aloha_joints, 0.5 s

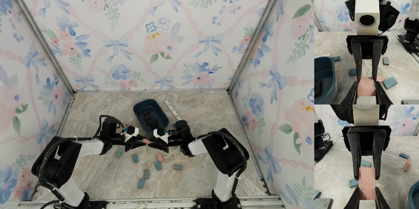R joints 27 106 39 44 -59 -21, 279 1 114, 2 98 -21, 100 -2 0, 23. L joints -20 99 40 25 66 32, 279 36 130, -1 -98 -22, -100 1 -1, 23. Camera -113 -22 907, 63 -2 -78, -2 -100 0
[-0.347, 1.726, 0.690, 0.443, 1.151, 0.566, 0.26, 0.478, 1.856, 0.674, 0.776, -1.038, -0.359, 0.26]

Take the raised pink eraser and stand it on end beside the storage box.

[-0.347, 1.726, 0.692, 0.438, 1.151, 0.569, 0.12, 0.477, 1.856, 0.674, 0.776, -1.038, -0.359, 0.55]
